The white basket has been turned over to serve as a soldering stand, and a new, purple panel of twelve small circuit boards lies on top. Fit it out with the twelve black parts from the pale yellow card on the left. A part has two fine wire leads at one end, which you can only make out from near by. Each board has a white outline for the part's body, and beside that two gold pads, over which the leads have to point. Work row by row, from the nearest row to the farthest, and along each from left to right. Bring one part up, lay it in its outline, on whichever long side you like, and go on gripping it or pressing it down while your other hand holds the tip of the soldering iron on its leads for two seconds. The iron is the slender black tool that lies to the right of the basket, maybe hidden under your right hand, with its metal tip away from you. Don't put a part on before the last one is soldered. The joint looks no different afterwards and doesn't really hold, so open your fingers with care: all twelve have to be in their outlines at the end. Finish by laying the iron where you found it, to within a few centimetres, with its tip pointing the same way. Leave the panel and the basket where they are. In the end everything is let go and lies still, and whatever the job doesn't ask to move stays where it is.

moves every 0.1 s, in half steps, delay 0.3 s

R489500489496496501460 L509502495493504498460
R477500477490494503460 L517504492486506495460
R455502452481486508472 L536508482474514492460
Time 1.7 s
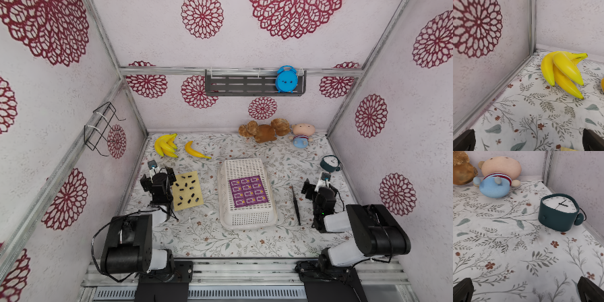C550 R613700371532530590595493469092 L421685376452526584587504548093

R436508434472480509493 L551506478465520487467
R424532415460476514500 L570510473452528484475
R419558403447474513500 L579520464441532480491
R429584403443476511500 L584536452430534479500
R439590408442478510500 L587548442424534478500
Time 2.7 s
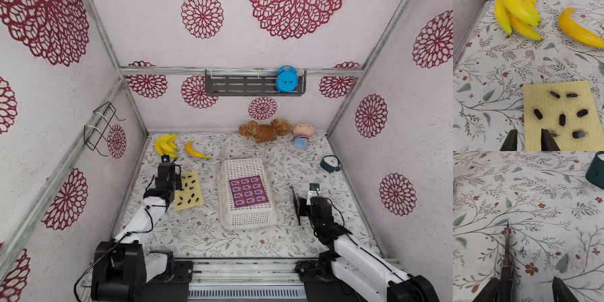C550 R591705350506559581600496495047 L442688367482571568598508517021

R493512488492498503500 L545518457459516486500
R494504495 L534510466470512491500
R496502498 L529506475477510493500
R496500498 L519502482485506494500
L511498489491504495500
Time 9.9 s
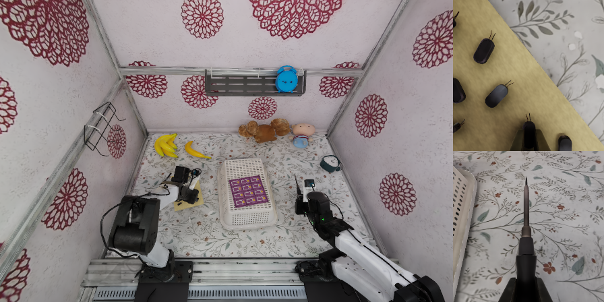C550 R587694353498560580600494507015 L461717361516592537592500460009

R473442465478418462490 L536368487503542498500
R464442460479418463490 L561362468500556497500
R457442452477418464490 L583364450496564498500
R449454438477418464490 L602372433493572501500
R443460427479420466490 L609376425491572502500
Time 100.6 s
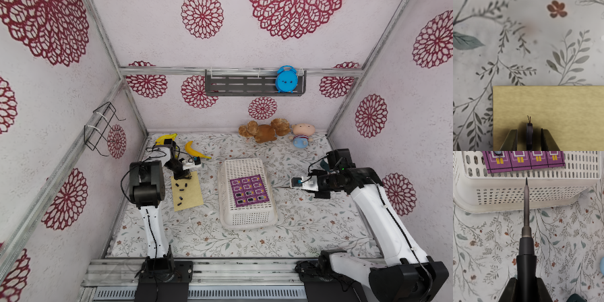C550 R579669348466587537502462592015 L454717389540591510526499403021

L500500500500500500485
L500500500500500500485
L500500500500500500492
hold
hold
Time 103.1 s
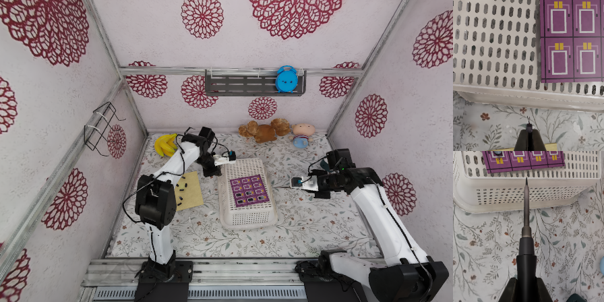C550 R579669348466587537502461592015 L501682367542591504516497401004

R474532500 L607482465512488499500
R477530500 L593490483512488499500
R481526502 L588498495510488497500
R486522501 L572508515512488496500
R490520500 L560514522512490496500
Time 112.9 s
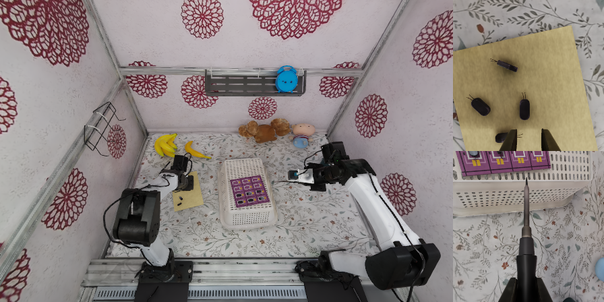C550 R577669355466587536502462593015 L453711372498591540600500505022

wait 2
L498504501
L498508504
L496518511
L495522516
L495522516
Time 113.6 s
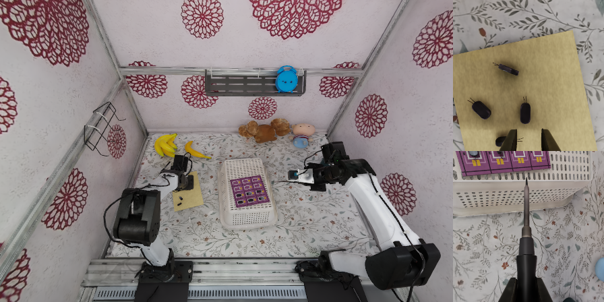C550 R577669355466587536502462593015 L452711373497591541600500506022

L498518514
L501512512
L503510508
L502508503
L501504502
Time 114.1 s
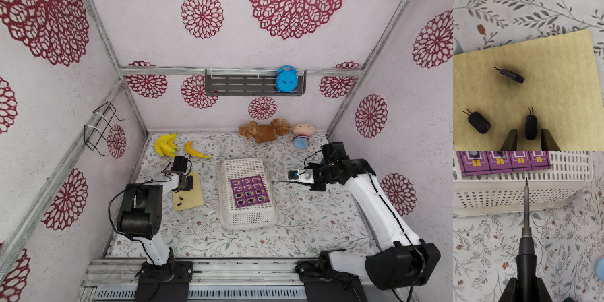C550 R577669355466587536502462593015 L451716375497591540600500507022

L503502500
hold
L504502499
hold
hold
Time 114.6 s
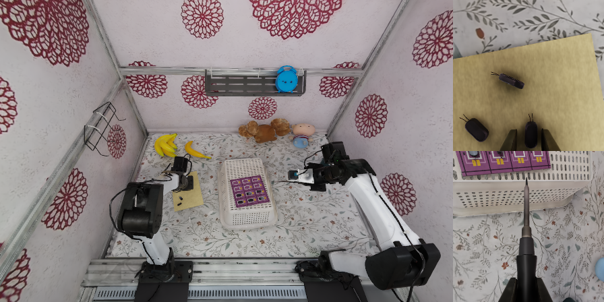C550 R577669355466587536502462593015 L451717375497591541600500507022

L503502500498504501486
L502502499500502500486
L502500499500502500493
hold
hold
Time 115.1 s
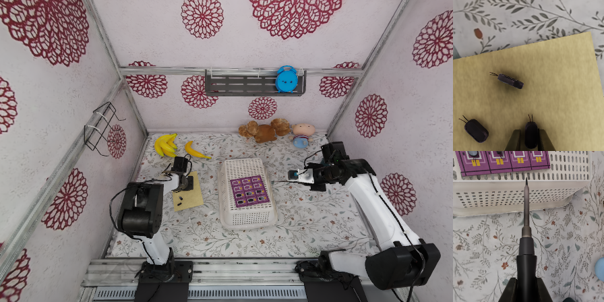C550 R577669355466587536502462593015 L451717375497591541600501506013

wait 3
R494500499 L502488499
R492502499 L502478499
R482502496 L505454496500508500500
R474504495 L506432495500518500500
R460506491 L523400494503536500500
R453506488 L539380495504552499500
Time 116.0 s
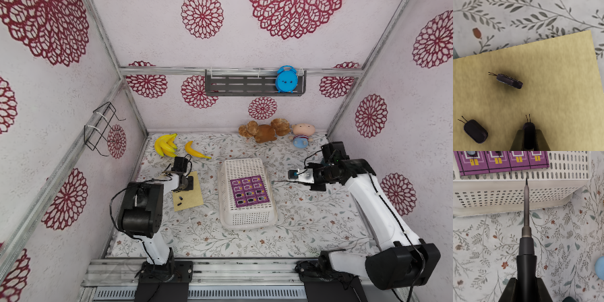C550 R578669355467587537503462592015 L451717374497592540600501504009

R448508485 L569378482503568500500
R445512485 L594384467500580500500
R445514485 L621398454497590500500
R445516485 L632406448496594501500
R446516486500506500490 L635414443497594500500
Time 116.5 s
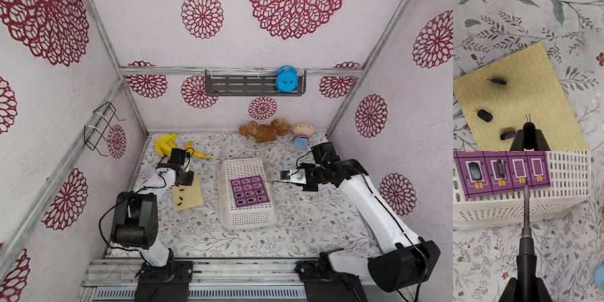C550 R569669354466587537501461592015 L457700374507591542598502480009

R447518488499506498490 L637418439497594500500
R453522491499506498490 L634438434497590500500
R458524495499506498490 L628458433496586501500
R466526499499506498490 L615488436494578502500
R470528501 L607502442493572501500
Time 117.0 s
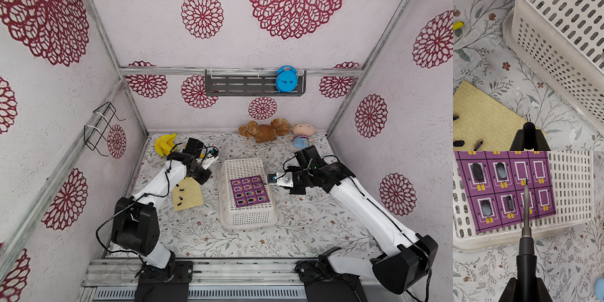C550 R557669352466586537500461592015 L483683368529590532570503429009

R477530500 L591512457494560499500
R480530500 L582514469498550497500
R484526499 L565518482499532496500
R487522500 L555518493500520497500
R492518499 L545512503502510496500
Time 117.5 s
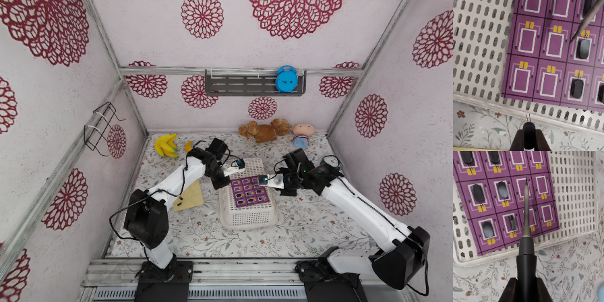C550 R551672352467587538502461592015 L505682358538591513530501405009

R495516496 L536508507504504495500
R496516495 L525498509504502495500
R497516492 L517494509504500495500
R498514494 L514494505
R499506496 L510496503
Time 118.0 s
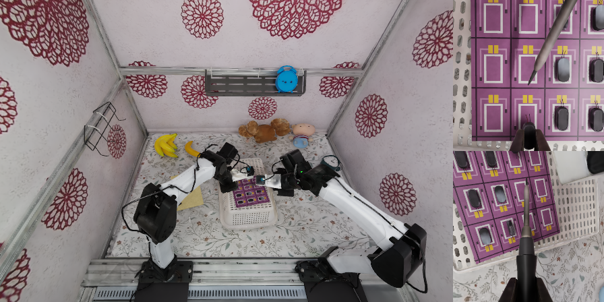C550 R549673352467586538504461592015 L512688356539592508519501402009

R500502500 L508496501
L508496501
L508496501
L508496501
L507494502
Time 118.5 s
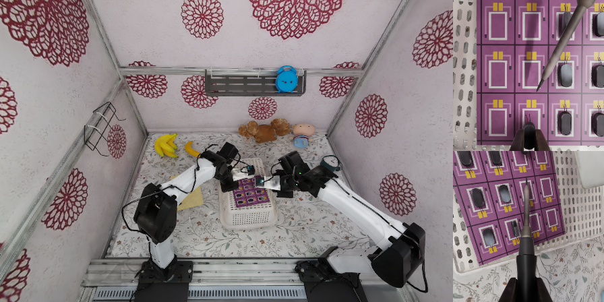C550 R549675352468587538503461592015 L513687357540591509519502402009

L504492502
L503496500
hold
hold
hold
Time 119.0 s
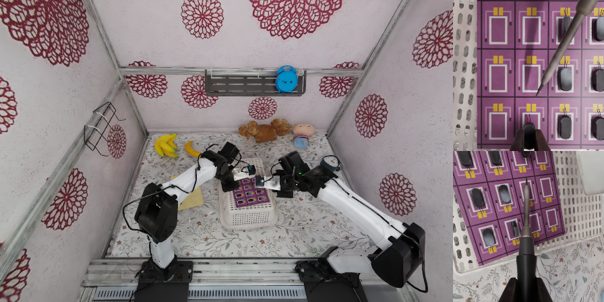C550 R549675352468587538503461592015 L514687357541591509519502402009

R493502501 L499504498
R487506500 L500508497
R488506501 L500510497
R488506504 L499512498
R488508504 L498516497
R488506504 L496518495
R488508504 L495522494
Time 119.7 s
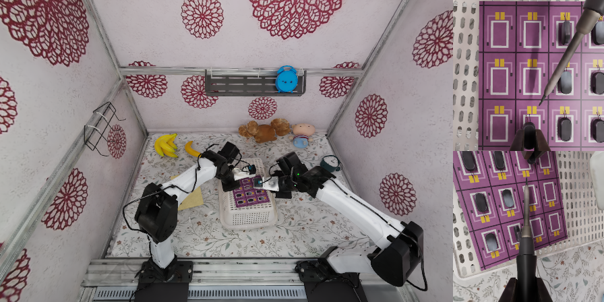C550 R547676351467587537502461592015 L515687357542590510519502402009

R492508506500504503490 L494524492
R494508505 L494524492
R496508505 L494520492
R498504504 L495518494
R498502504 L495516494
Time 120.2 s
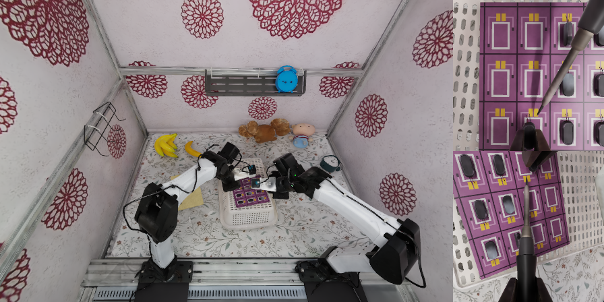C550 R545677351467587537502462592015 L515687358542590510519502402009

L494516492
L494516492
L495514494
L498508497
L499504498
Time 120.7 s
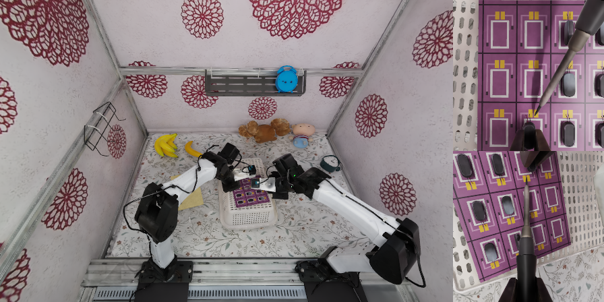C550 R545678352467587537503462592015 L515689357542590510519502402009

hold
hold
hold
hold
hold
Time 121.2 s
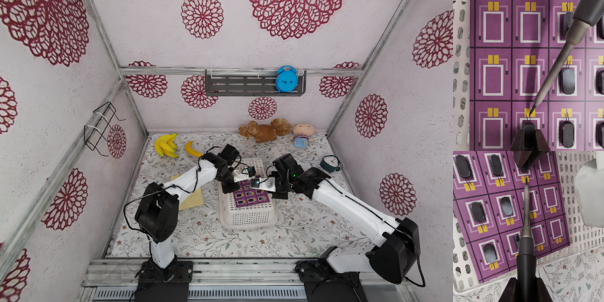C550 R545678352467587537503462592015 L514690357541591509519501402010

L498502501
hold
hold
hold
hold
hold
hold
hold
hold
hold
hold
L500502500
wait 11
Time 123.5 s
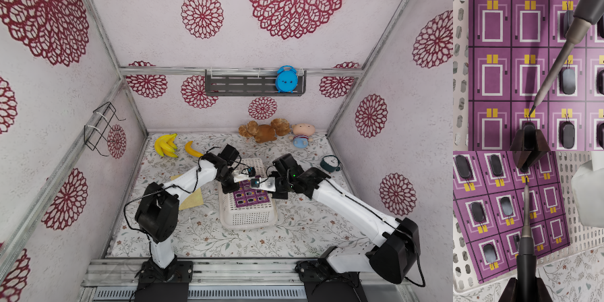C550 R545678352467587537503462592015 L514690357541591509519501402010

hold
hold
hold
hold
hold
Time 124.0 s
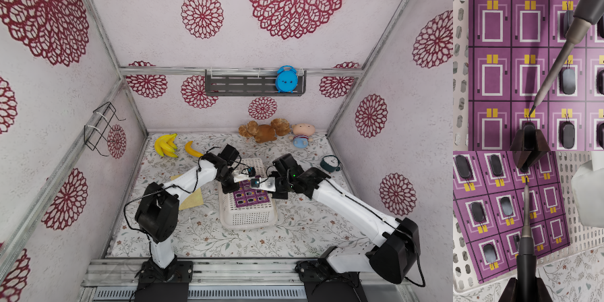C550 R545678352467587537503462592015 L514690357541591509519501402009

hold
hold
hold
hold
hold
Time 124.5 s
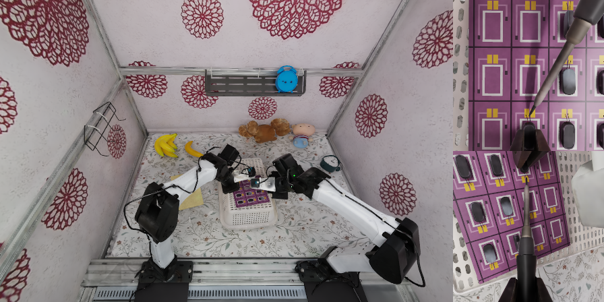C550 R545678352467587537503462592015 L514690357541591509519501402009

hold
hold
hold
R500496500 L500498500500502500513
R503492500 L500494500500502500513
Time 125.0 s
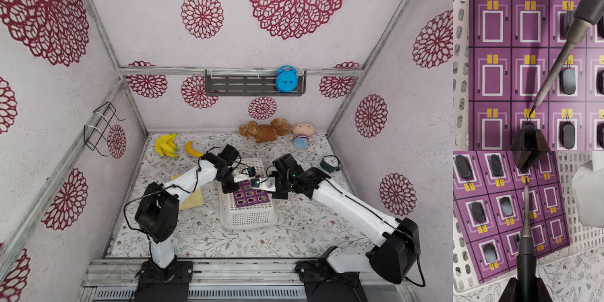C550 R545678352467587537503462592015 L514690357541591509519501402010

R507488499 L500488500500500500509
R509482498 L500484500
R519474495 L500478500
R529466495 L500470500
R548456496 L497454500500494500500
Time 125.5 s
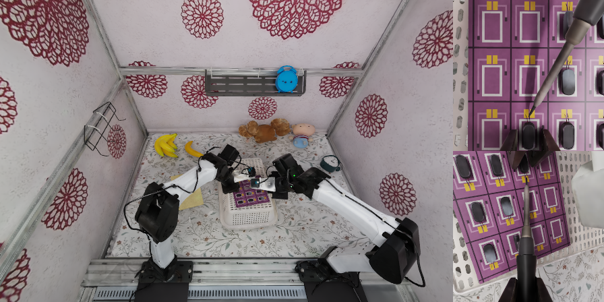C550 R545678352467587537503462592015 L514690357541591509519501402021

R559448494 L493442501500486500500
R568448496504494502490 L467438500500464500500
R568454496504492502490 L443436499500444500500
R561464493501492502490 L412442498503422500500
R554470491501490502490 L386456497503404500500
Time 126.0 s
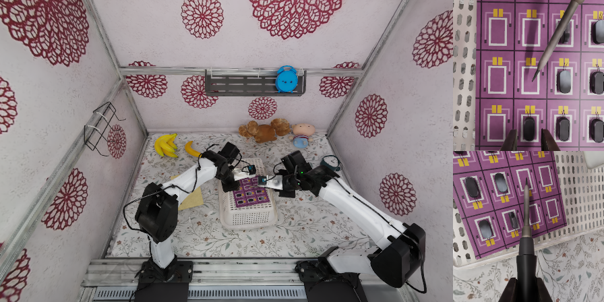C550 R553676353469587537506463593015 L514687357541591509521500402021

R537470489501488502490 L373480503501394502500
R525470490502488503490 L374496507503388500500
R510472490502490503490 L379510511504386499500
R501476489502492503490 L382516511506386498500
R497478490504492502490 L383520513510384497500
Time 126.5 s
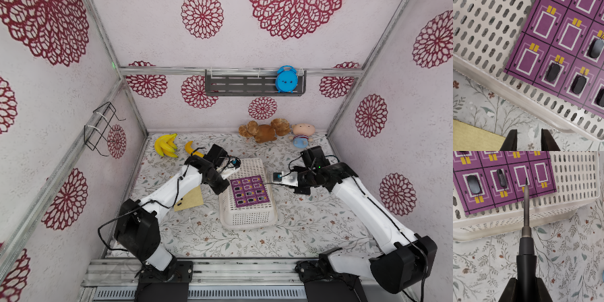C550 R566672354469588537506463593015 L495683354528592526568500427021

R497476490504494502490 L385524511512384499500
R498476491504496502490 L386528510512384499500
R498476491502496503490 L388530509514384499500
R497480492502496503490 L392534511516386501500
R498488494 L396536510516390501500
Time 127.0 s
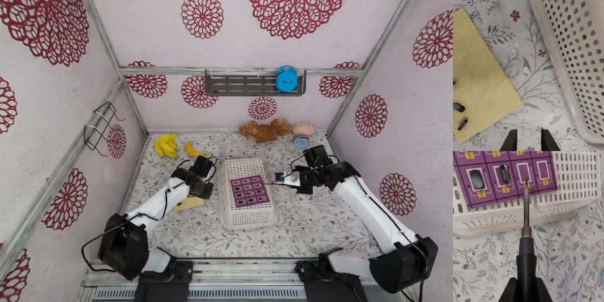C550 R567672353469588536504464593015 L476691352507594535598501478021

R500498497 L410536517514400502500
L420540517512408503500
L436542519511424504500
L448540518511436504500
L459528519511456504500
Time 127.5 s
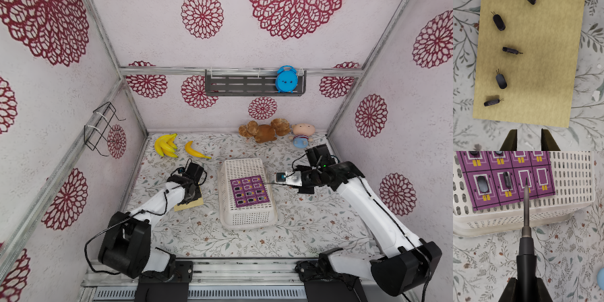C550 R566669352467587536502462593015 L458703353482593532589502545021

L468520517509472505500
L474506512509482505500
L481498508508488507500
L482492504506492508500
L483492501503494508500
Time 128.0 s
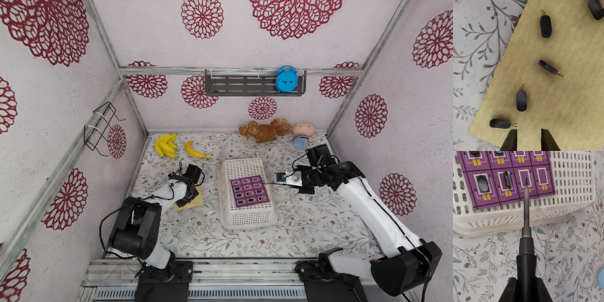C550 R566669352467587536503462593015 L453711355475593528575501566021

L482492499503494508500
L483492498503494508500
L483492498502494506500
L489492499501496504500
L493494501
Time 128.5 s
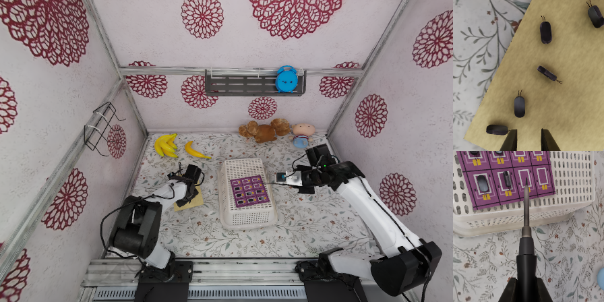C550 R566669352467587536503462593015 L453711356474592529574500567021

L497494500
L501494502
L501494502
L501494502
L502494503
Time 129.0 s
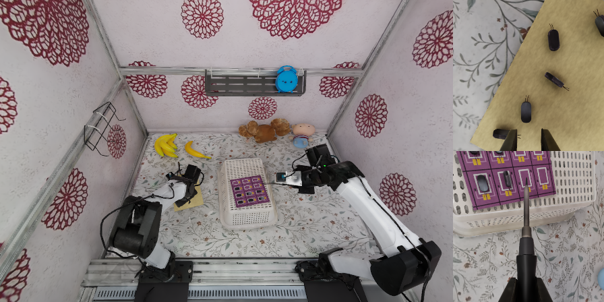C550 R566669352467587536503463593015 L451711356471591529573502568021

L502494503
L504496505
L504496505
L504498505
L502498503
